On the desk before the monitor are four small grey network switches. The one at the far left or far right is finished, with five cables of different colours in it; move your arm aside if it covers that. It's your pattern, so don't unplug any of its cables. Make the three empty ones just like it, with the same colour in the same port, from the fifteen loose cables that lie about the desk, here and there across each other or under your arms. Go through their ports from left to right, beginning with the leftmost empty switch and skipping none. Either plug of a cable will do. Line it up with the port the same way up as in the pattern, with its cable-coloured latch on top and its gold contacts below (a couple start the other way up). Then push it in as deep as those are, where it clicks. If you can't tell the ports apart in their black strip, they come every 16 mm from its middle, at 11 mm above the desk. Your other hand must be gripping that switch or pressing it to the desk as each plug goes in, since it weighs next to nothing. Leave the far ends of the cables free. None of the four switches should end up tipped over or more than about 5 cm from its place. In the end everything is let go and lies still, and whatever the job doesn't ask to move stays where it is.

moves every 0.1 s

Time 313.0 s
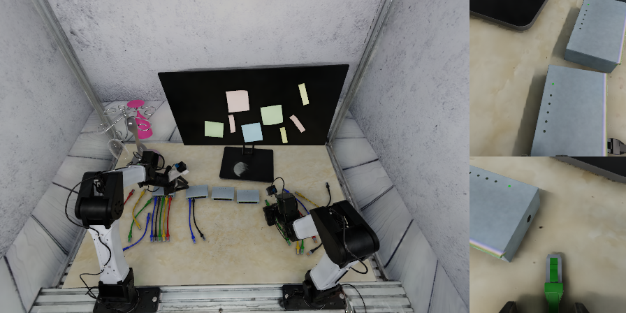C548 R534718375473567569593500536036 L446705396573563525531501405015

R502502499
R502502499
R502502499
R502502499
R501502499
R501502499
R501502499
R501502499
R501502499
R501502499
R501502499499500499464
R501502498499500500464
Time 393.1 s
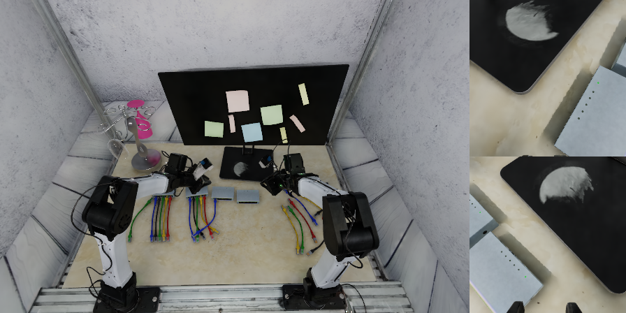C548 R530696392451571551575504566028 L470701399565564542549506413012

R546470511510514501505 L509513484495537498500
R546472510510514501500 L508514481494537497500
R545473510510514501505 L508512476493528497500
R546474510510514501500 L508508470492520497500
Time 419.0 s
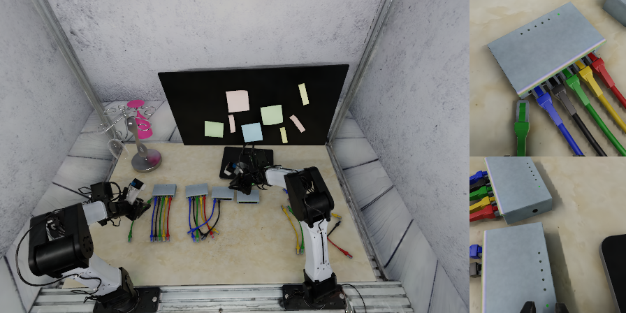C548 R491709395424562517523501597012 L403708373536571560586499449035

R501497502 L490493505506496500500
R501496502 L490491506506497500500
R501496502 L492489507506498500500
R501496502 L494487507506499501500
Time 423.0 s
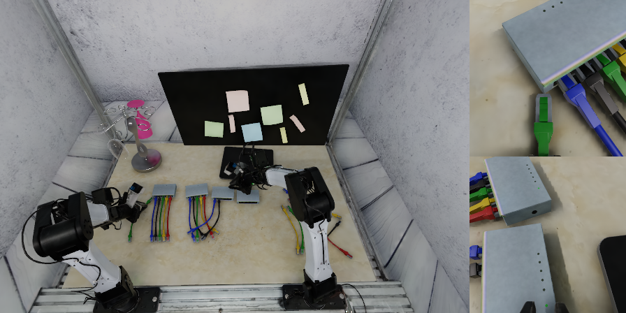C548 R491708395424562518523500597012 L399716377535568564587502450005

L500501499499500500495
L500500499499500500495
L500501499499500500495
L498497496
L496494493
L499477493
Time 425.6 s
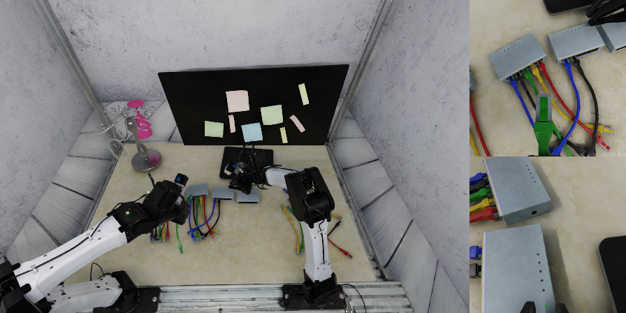C548 R491708395424562518523500597012 L455674352521574564594503466006

L528486496507483497495
L530487497507484497495
L531489498507484496495
L531492500508484496495
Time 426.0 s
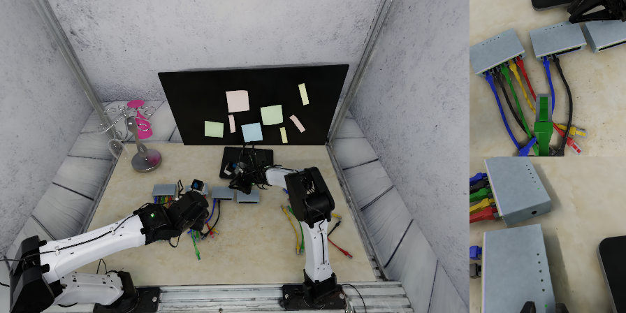C548 R491708395424562518523500597012 L466676348516574565596505471006

L532495501508485496495
L530501504508486496495
L529505507508486496495
L523511513508487495495
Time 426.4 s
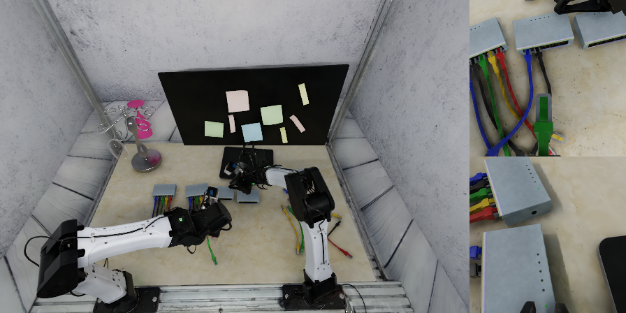C548 R491708395424562518523500597012 L478684346508575566598508480006

L520514517509488494495
L514517523509489493495
L510520525509490494495
L504525526508490495495
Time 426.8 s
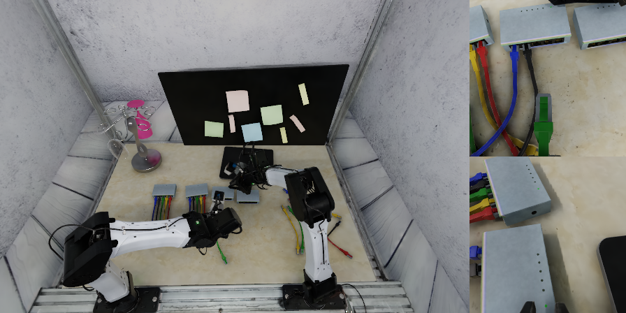C548 R491708395424562518523500597012 L482695349505574567599507486006

L501527528508490496495
L502526530508491496495
L503524530508491495495
L503512524508493495495
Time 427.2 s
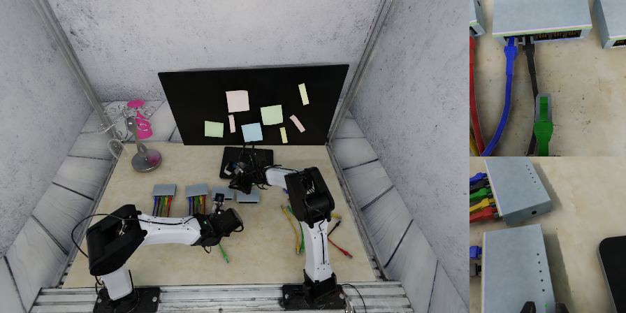C548 R491708395424562518523500597012 L482707355500574567599507492006

L503506524508494496495
L504503525508496496495
L503504526507496497495
L502503523507497498495
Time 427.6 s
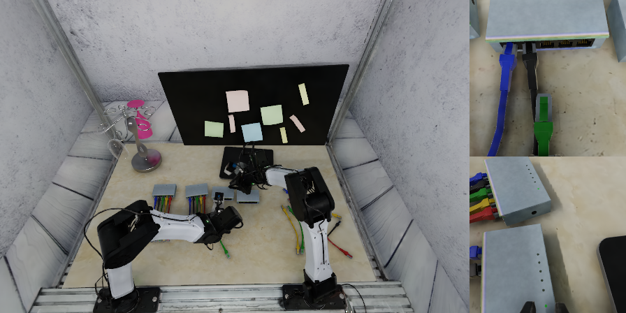C548 R491708395424562518523500597012 L481713360499573568600505496006

L504498521506498498495
L506494519506499498495
L505493518505499499495
L505493518505499499495
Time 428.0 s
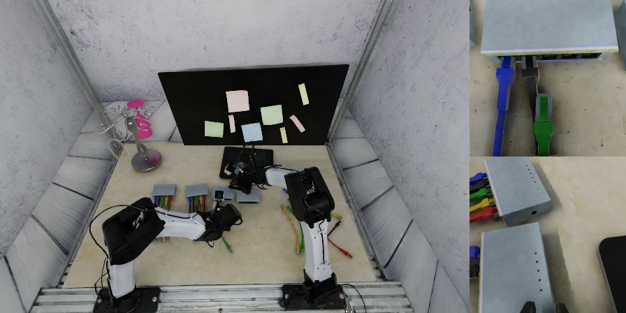C548 R491708395424562518523500597012 L482714364500572569600504496006

L505493518505499499495
L504494517504498499495
L503493516504498499495
L503492513504498499495
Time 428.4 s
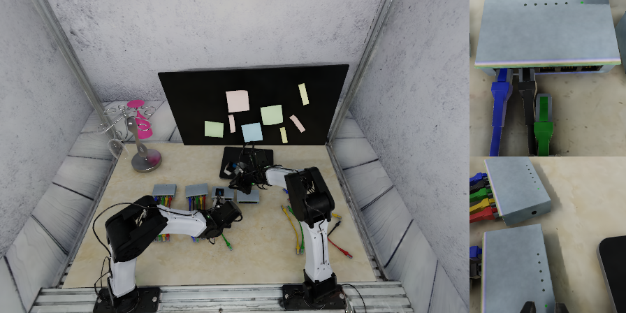C548 R491708395424562518523500597012 L482715367500572569600504496006

L503492510504499499495
L503492508504499500495
L503492508504498499495
L503492508504498499495
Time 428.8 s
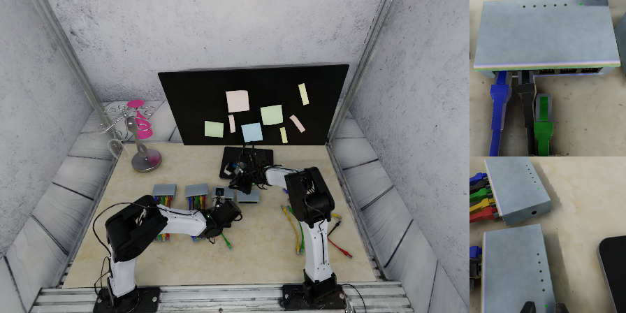C548 R491708395424562518523500597012 L482715367500572569600504495006

L503492508504498499495
L502492507504498499495
L501493506504498500495
L499494505503498500495
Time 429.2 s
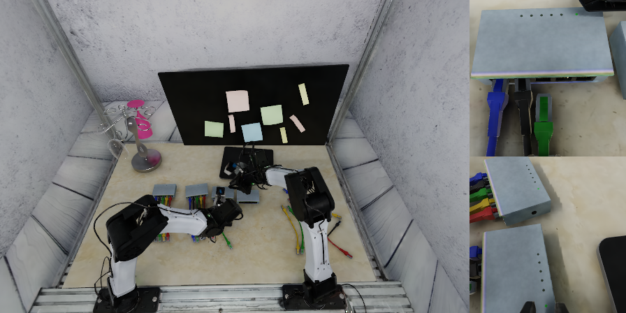C548 R491708395424562518523500597012 L483714368500571571600503496006

L499496504
L499498502
hold
hold
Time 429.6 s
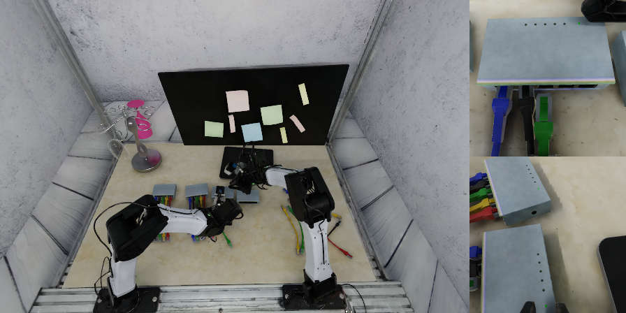C548 R491708395424562518523500597012 L483713369499570572600504497006

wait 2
R490503499 L501503500501499500495
R482505498 L502505500502499499495
R483505499 L502505500
R482512499 L502503499
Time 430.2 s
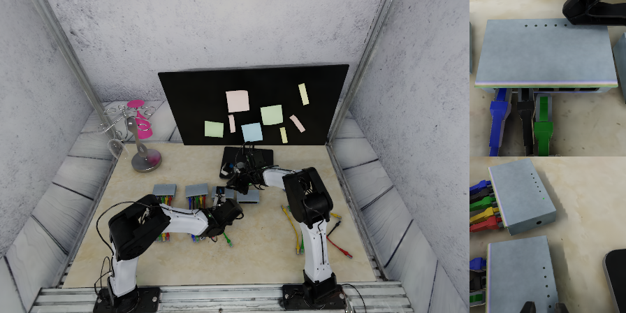C548 R487707394423562518522499597012 L483714370499569573600504498006

R487518500 L501502498
R489522501 L500502498
R493525498497501498500 L500503499
R497524495497501498500 L500503499
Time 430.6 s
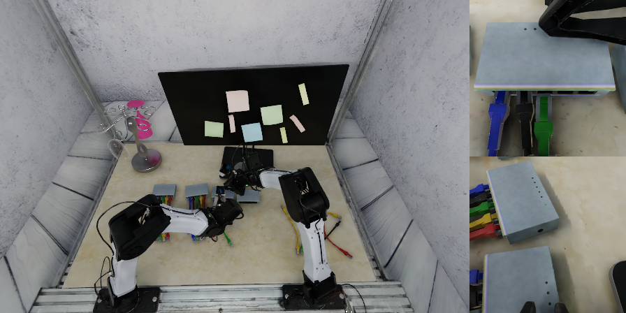C548 R484709394423561519522498597012 L483713370499568573600503499006

R499522494497501499500 L499503500
R501523492497501499500 L500502501
R502526489496501498500 L501501501
R502525489496500498500
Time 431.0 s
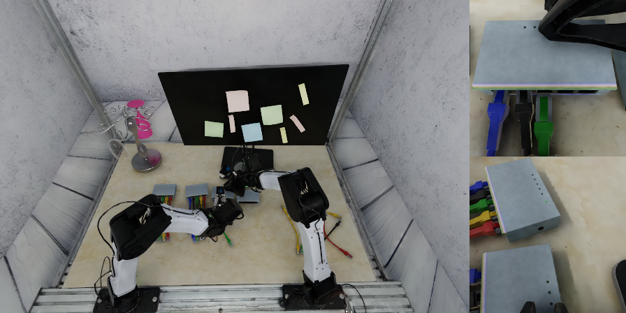C548 R484710394423561520523497597012 L483714370499568573600503499006

R501521491496500498500
R500519493497500498500
R500519493496500498500
R500519493496500498500
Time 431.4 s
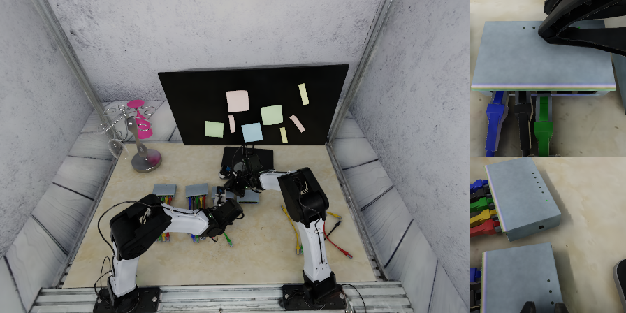C548 R484711394423561520523497597012 L483714370499568573600503499006

R500519492496500498500
R501518493496500498500
R501514494497501499500
R501514494496501498500 L500501502
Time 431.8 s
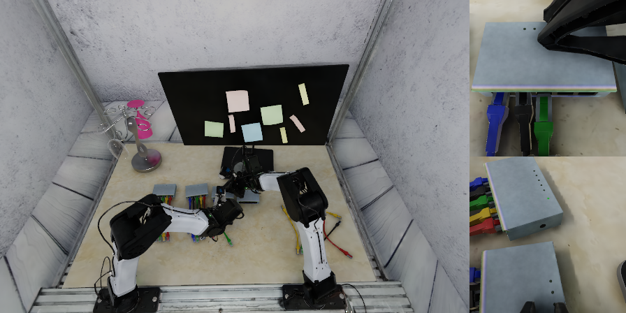C548 R483712394423560520523497597012 L483714371499568573600503499006

R502513494496500498500 L500501503
R502513494496500497500 L500501503
R502513494496500497500
R502513494496500497500
R502513494496500497500
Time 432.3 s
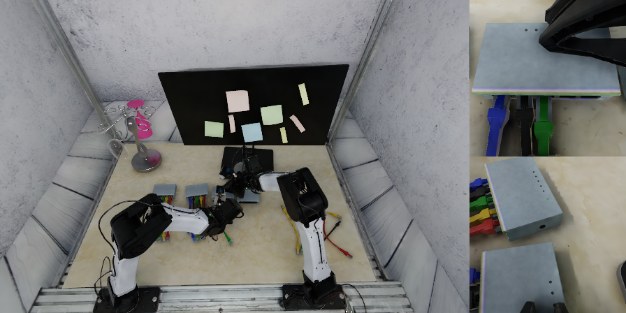C548 R483712394422560520523497597012 L483714371499568573600503499006

R502513494496500497500
R502513494496500497500
R502513494496500497500
R502513494496500497500
R502513494496500497500
R502513494496500497500
R502513494496500497500
R502513494496500497500
R502513494496500497500
R502513494496500497500 L501500501
R502513494496500497500 L502500501
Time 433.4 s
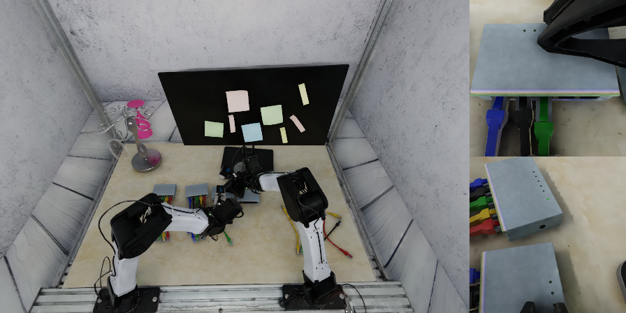C548 R483712394422560520523497597012 L483714372499568573600503498006

R502513494496500497500 L502499503
R502513494496500497500 L501499504
R502513494496500497500 L501499505
R502513494496500497500 L500498507
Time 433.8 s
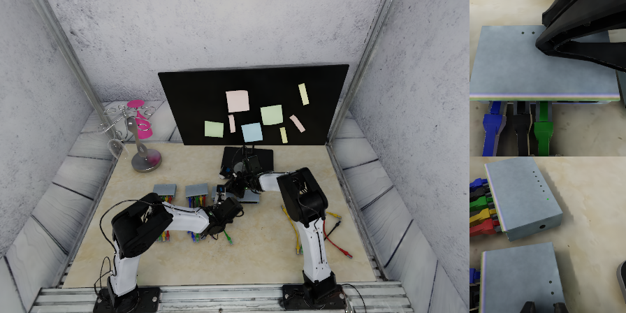C548 R483712394422560520523497597012 L483715372499569573600503499006

R502513494496500497500 L500498507
R502513494496500497500 L500499507
R502513494496500497500 L500499506
R502513494496500497500 L500499505
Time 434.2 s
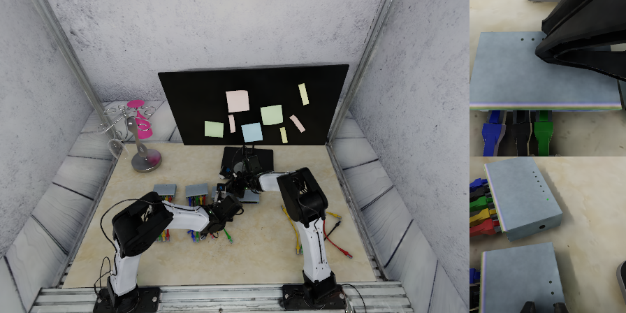C548 R483712394422560520523497597012 L483714374499569573600503498006

R502513494496500497500 L500499503
R502513494496500497500 L500499502
R502513494496500497500 L500499502
R502513494496500497500 L500499503
R502513494496500497500 L500499503
R502512494496500497500 L500499502
R502513494496500497500 L500499502
R502513494496500497500 L500499502
R502513494496500497500 L500499502
R502513494496500497500 L500499502
R502513494496500497500 L500499502
R502512493496500497500
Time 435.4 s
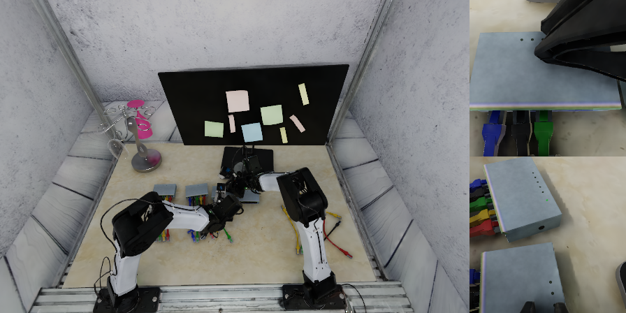C548 R483712394422559520523497597012 L483714374499569573600503498006

R502511493496500498500
R502510493496500498500 L500500500500500500514
R502509493496500498500 L500500499500500500510
R502507494496500497500 L501499499500500500511
R502505494496500497500 L501501493
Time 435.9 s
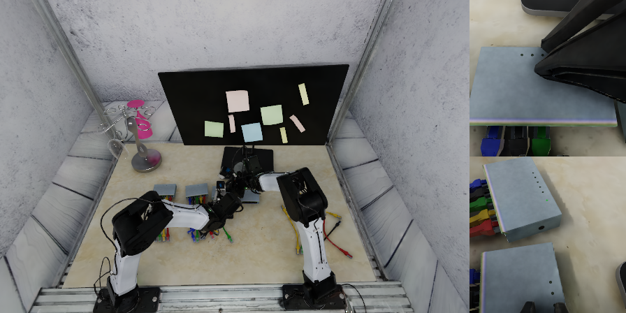C548 R483712394422559520523496597012 L484713376500567574600501499016

R501485497496500498500 L500492488498501503500
R500465499496500498500 L499481486498501503500
R508452498496502498500 L497475488498505504500
R516440499499504499500 L495468491498509503500
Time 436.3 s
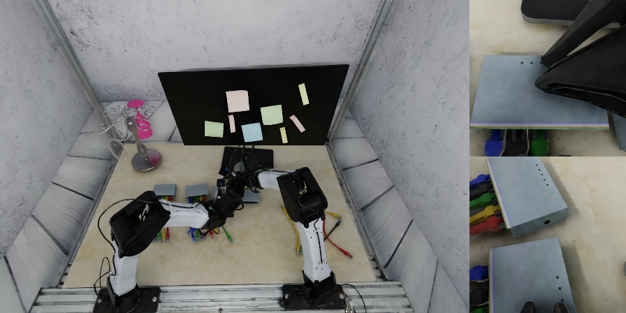C548 R484712393425564517523502597012 L484710377500567574600501499018

R526433501503506501500 L496470494499516503500
R532428506507506503500 L495478495498522503500
R540435507508507504500 L494490496498526504500
R545447504506507503500 L496497495497529504500
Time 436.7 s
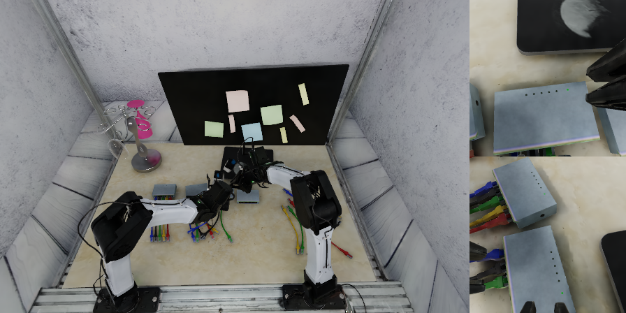C548 R492701391428567519529504596012 L482701380511566575599501485018

R545456500506506503507 L501498495498531503500
R543458500507505503507 L504496495499533502500
R543459499508504503509 L506495495500534500500
R542458500509503504505 L506495495500534500500
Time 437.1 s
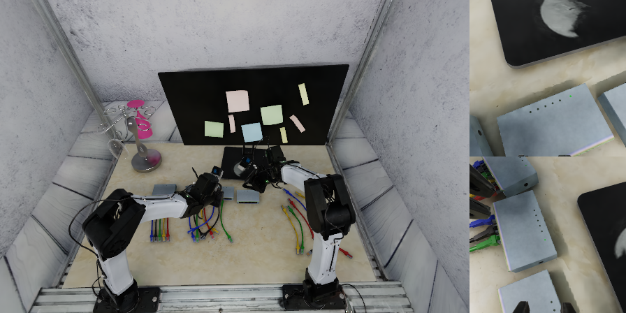C548 R509698391432570524539506592021 L479700386529566569591503459018

R542460499510503504507 L507497494500534499500
R541461498510502504500 L508498493500534499500
R541463497509502504506 L509500493499535499500
R540464498510502505500 L510502494499535499500
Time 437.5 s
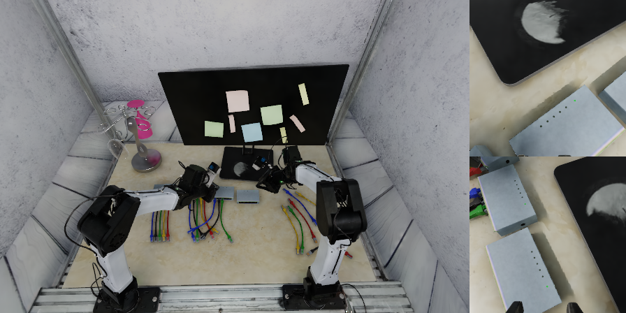C548 R521697390435571528544506590028 L477699390544565562580504440018

R540467497510502505506 L511505494499535499496
R540469496510502504505 L510509491497535499500
R539470497510502504500 L510513487496535500500
R539471498510502503500 L509513486495535500500
